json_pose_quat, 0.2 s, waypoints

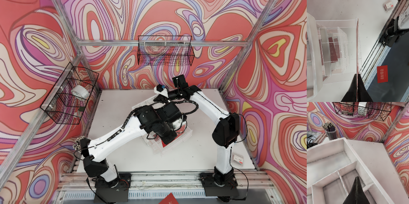R 390 58 269, 4 90 -44, 99 2 12, 0. L 146 -9 283, 11 -39 -91, -86 -50 11, 1. Camera -123 75 879, 63 -1 -77, -1 -100 0
{"right": {"position": [0.390, 0.058, 0.269], "rotation": [0.338, -0.572, -0.628, -0.405], "gripper": 0.000}, "left": {"position": [0.146, -0.009, 0.283], "rotation": [0.147, 0.854, -0.477, 0.147], "gripper": 0.001}}

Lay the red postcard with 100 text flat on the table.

{"right": {"position": [0.389, 0.052, 0.239], "rotation": [0.336, -0.602, -0.624, -0.368]}, "left": {"position": [0.154, 0.000, 0.297], "rotation": [0.139, 0.857, -0.462, 0.182], "gripper": 0.000}}
